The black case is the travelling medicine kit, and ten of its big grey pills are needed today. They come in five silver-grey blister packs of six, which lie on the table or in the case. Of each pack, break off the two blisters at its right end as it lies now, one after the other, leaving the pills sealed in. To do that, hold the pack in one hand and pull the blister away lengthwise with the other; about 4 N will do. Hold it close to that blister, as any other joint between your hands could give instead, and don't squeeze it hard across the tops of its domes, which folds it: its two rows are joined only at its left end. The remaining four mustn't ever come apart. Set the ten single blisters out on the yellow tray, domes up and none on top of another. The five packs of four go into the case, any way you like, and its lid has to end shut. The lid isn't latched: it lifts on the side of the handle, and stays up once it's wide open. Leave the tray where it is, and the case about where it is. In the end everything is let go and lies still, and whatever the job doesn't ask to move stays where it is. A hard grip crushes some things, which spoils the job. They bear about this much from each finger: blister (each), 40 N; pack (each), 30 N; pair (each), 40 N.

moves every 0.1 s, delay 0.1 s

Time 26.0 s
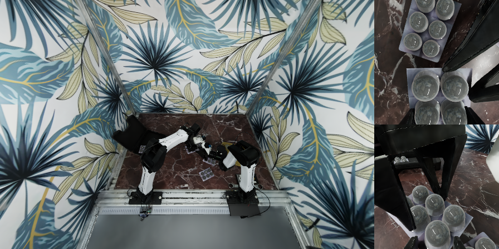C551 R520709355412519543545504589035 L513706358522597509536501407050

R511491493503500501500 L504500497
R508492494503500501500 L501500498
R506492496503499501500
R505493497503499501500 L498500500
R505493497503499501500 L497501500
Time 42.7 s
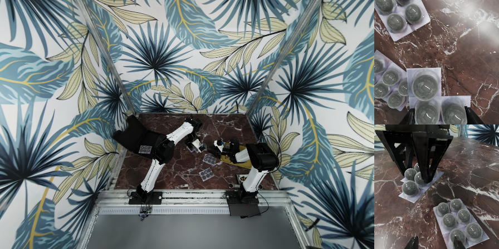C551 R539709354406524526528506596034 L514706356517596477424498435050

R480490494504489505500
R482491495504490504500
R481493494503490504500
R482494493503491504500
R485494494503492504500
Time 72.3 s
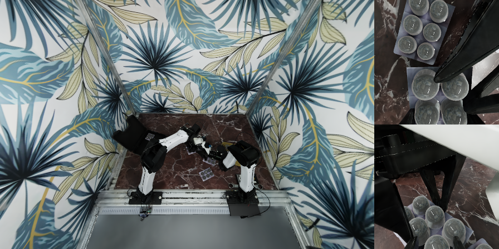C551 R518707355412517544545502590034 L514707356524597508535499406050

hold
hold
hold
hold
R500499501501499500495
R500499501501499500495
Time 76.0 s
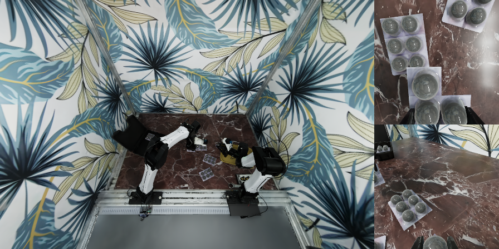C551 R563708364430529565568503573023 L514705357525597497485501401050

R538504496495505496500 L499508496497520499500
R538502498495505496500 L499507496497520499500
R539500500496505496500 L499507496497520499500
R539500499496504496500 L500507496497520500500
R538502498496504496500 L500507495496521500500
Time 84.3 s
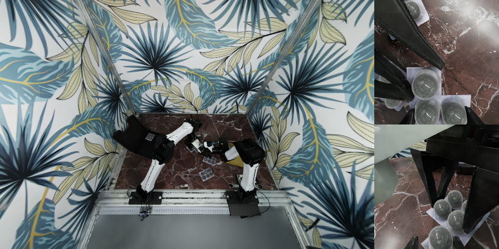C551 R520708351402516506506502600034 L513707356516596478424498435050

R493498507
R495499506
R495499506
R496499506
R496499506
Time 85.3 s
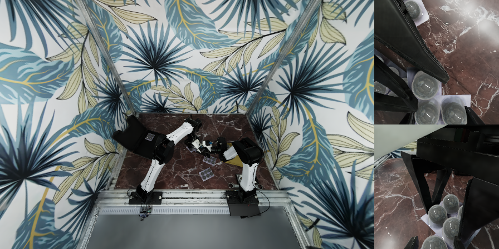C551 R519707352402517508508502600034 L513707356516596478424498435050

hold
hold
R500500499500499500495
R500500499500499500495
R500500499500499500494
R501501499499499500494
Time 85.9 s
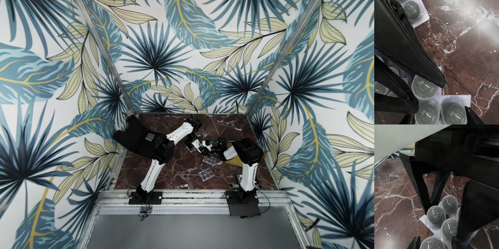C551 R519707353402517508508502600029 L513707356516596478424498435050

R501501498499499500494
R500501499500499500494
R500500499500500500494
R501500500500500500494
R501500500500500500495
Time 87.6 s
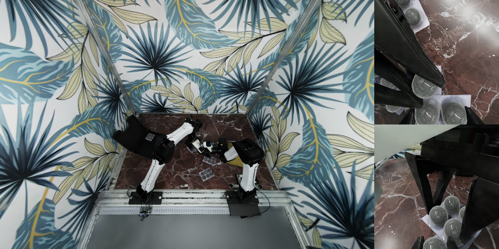C551 R520707350402516508508501600023 L515706355518595476424498436050

R527503483497504498500 L466499506502493503500
R530499487499507498500 L454498504502491503500
R533492494502509497500 L453499502502490503500
R536492497502511496500 L457501503503491502500
R539495499501513495500 L459505503502491502500
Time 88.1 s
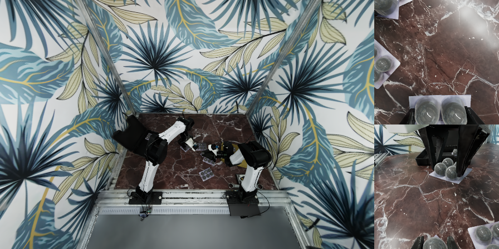C551 R532708346404520517518505598023 L498703356518596479432497427050

R540500499499514494500 L458506502502491503500
R541503498498515493500 L457506503502491503500
R541504498498515493500 L457505502502491503500
R541504498497516493500 L457504502502491503500
R541506497497516493500 L456505501502492503500
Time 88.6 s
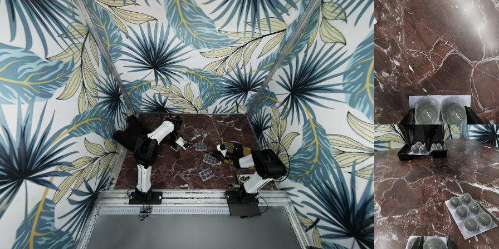C551 R548707347410526535537504593023 L481702357519597484444497417050

R541506496496515493500 L457506500501493503500
R541507496496515493500 L456507500501493503500
R541507495496515492500 L456507500501493503500
R539508494495515493500 L456508499500493503500
R537510493495514493500 L456508498500493503500
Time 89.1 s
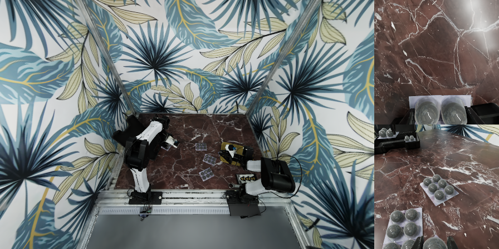C551 R565707348422534553557503582023 L463700358520597488458498409050

R535511493495513494500 L456509498500493503500
R534511493495512494500 L456510498500494503500
R526513494497509495500 L456510498500494503500
R518515496498507495500 L456510498500494503500
R513517497499505496500 L456510497500494503500
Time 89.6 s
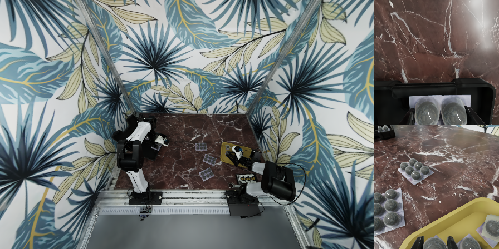C551 R577710347433540562569503572023 L445701358519598492471498404050

R509522497499503497500 L456510497500494503500
R506524498501502497500 L456510498500494503500
R504523500502501497500 L457510498499494503500
R504513501504501496500 L457514498499495503500
R504504503505501496500 L458518499499495503500
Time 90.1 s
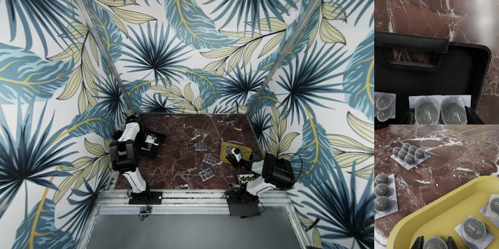C551 R578720345434543561570508571023 L427701358518598496485499401050

R504498503505501496500 L466520501499497502500
R503499501503501497500 L475529502
R502501499 L484536502497503501500
R502501498 L489539501497504501500
R502501499 L492536499496504500500
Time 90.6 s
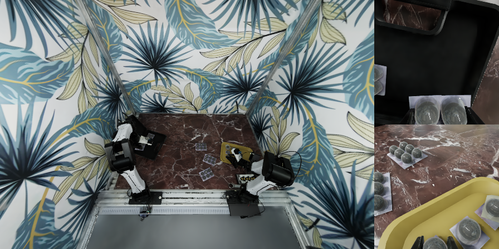C551 R579720346435543563571503571023 L416706359516599500489502401050

R501500500 L494533498496503500500
L495531498496503500500
L497530496496502500500
L498530495495502500500
L498529495495502500500
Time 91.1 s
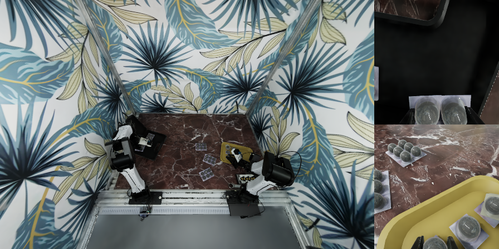C551 R579720346436543563571502570023 L415711360516599500488502401050

L497529495495502500500
L497529494495502500500
L498527493495502500500
L499524493495502500500
L500521493495502500500
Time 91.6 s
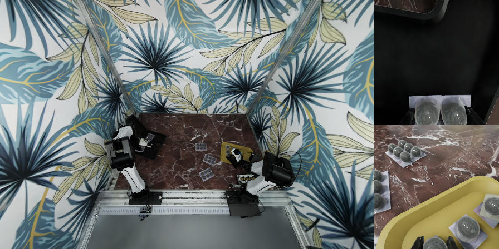C551 R579720346436543564571501570023 L414713360516599500487503401050

L500521493495501499500
L500520493495501499500
L501518493495501499500
L500510496497501500500
L500503499
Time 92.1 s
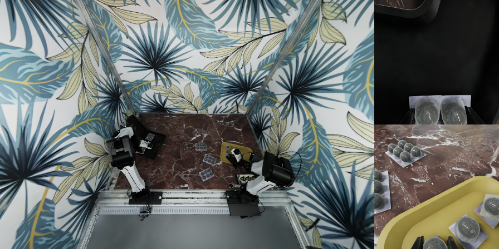C551 R579720346436543564571501570023 L414718358517599496486498401050

hold
hold
hold
hold
R500500499500500501514 L501499500500500500514
R500500499500500501511 L501499499500500500512
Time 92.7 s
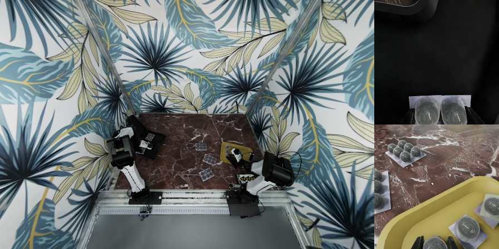C551 R579720346436543564571501570027 L414718358516599496486498401054

R500500500500500501507 L501499500500500500507
hold
hold
hold
R500489500 L500488500
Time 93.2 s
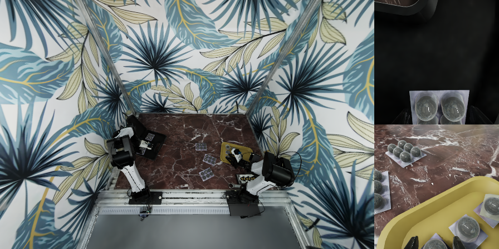C551 R579720346436543564571501570034 L414718358516599496486498401061

R500477499 L500478500
R500467500 L504467498
R500464500 L507457499
R498479497496499502500 L519456496502499500500
R497493494494499503500 L531460494
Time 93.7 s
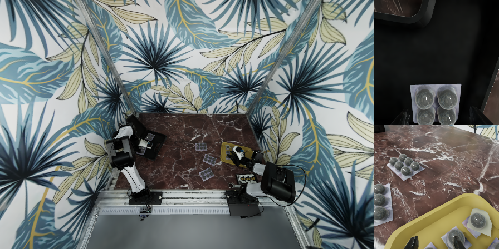C551 R580708348437541566571496570034 L415711357516599495485498401061

R497502494494499503500 L532469493500498499500
R498501497497499502500 L536479495500496498500
L539487497499495497500
R500498501 L545490499500494497500
R500498501 L535492500500495497500
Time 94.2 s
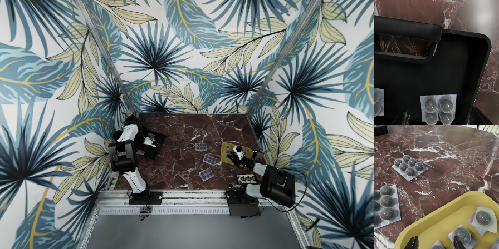C551 R579709346436543564571502570034 L431704356515599494484496401061

R500498501 L535492502501494496500
L536492504502494496500
L544492506502494496500
L538492506502496496500
L537492507503495496500
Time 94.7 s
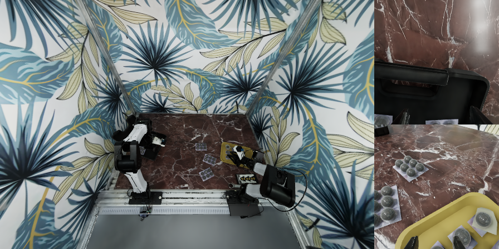C551 R579709346436543563571502571034 L445704356517598492485495401061

L538492509503494496500
L544492512504494496500
L537492511504495496500
L537492514504494496500
L539493515503494496500
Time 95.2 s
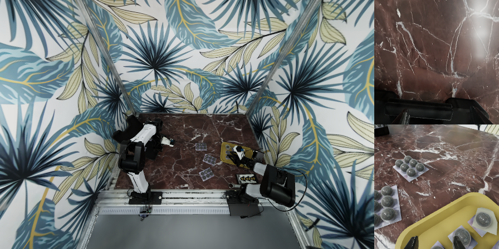C551 R579709346436543563571502571034 L457704356517598493487495401061

L546494517503494496500
L539496514502495496500
L538497513502494496500
L540496513502494496500
L547496515502495495500
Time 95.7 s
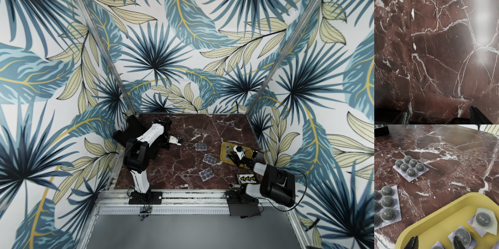C551 R579709346436543563571502571034 L471703358518598494490496401061

L540496513502496495500
L539497513502495495500
L541497512501495496500
L548496515502495495500
L540497511501496496500
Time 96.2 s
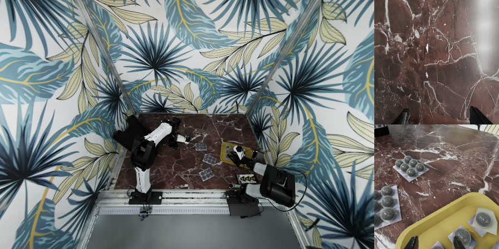C551 R579709346436543563571502571034 L487703361520598496491497400061

L539497509501495496500
L541497510501495496500
L547496512501495496500
L539497509500496496500
L538500507499496496500
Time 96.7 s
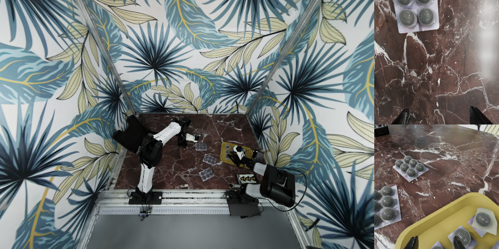C551 R579709346436543564571502571034 L502703364522598497493499400061

L539502506499495497500
L543503508499495496500
L537503506500496496500
L531505503499497497500
L525506504500497497500
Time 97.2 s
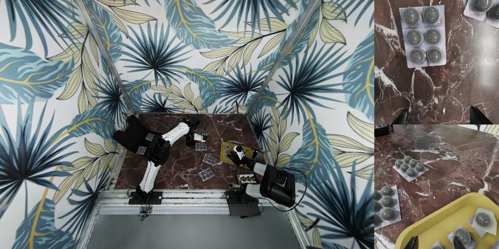C551 R579709346436543564571502571034 L515705364523597497495498400061

L525507506500497497500
L523507505500497497500
L522506505501498496500
L519504505501498496500
L518502506502498496500
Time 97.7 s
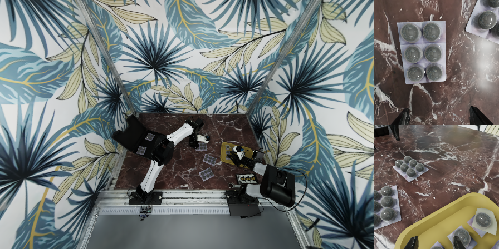C551 R579709346436543564571502571034 L519708364522597496497496400061

L518503507502498496500
L519503507502498496500
L519503507502498496500
L516501507502499496500
L513500507502499496500
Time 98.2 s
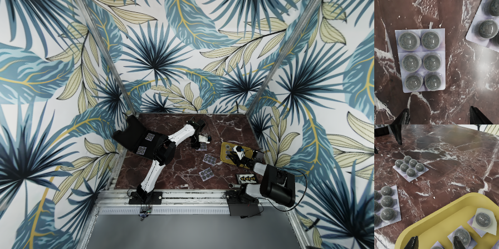C551 R579709346436543564571502571034 L522710364523597496498496400061

L511499507502499496500
L511498507502499496500
L511499507502499496500
L511499507502499496500
L509499506501499497500
L507499503
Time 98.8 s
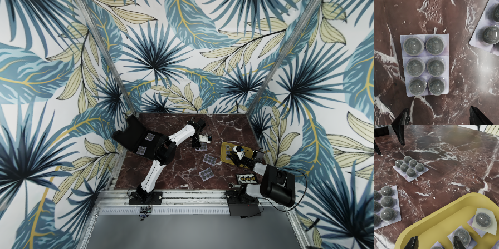C551 R579709346436543564571502571034 L525710366525597498499498400061

L504499501
hold
hold
hold
hold
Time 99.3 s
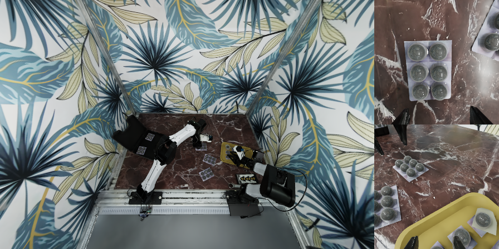C551 R579709346436543564571502571034 L525709366526597497499498400061

L502502501
L504503502
L506504502
L506506501
L504504500
L503504501
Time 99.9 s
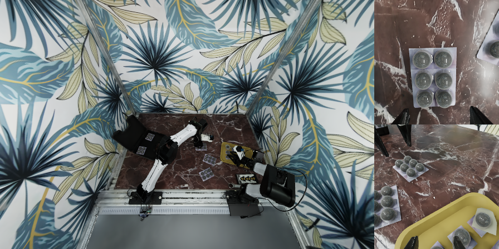C551 R579709346436543564571502571034 L528711367527596498499499400061

L504504501
L505504502
L505505501
L502505499
L502505500
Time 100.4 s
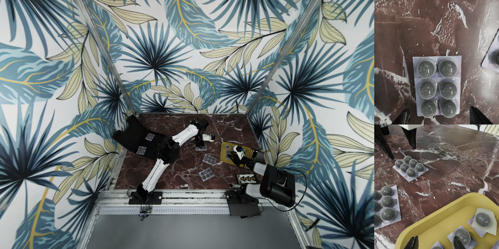C551 R579709346436543564571502571034 L531712369527596499499499400061

L502506500499499501500
L504506501
L503506500
L502507500
L500508500
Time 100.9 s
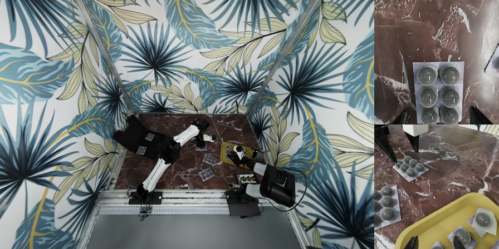C551 R579709346436543564571502571034 L533714369527596498500498400061

L499507500
L498510499
L498513499
L498514499
L497515498
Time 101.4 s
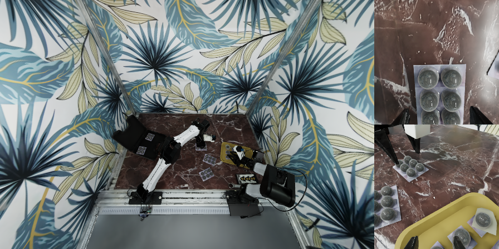C551 R579709346436543564571502571034 L533715369527596499500499400061

L497516498
L496515497
L496516498
L497515498
L497514498
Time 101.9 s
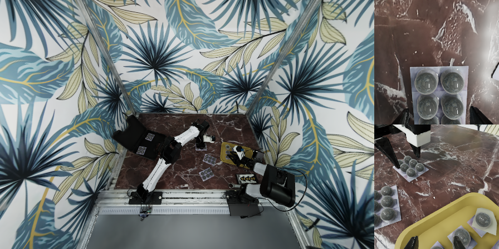C551 R579709346436543564571502571034 L533718369527596498500498400061

L497512498
L497510498
L497508498
L496508498
L496508498
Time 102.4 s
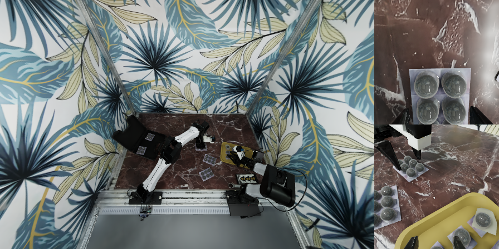C551 R579709346436543564571502571034 L533719369527596499500499400061

L496507498
L497505498
L498503500
hold
hold
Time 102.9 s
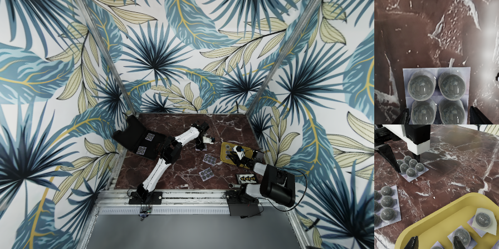C551 R579709346436543564571502571034 L532721368526596497500497400061

hold
L499500501501500501495
L499500501501500501495
L499500501501500501494
L499500500500500501494
L499500500500500500494
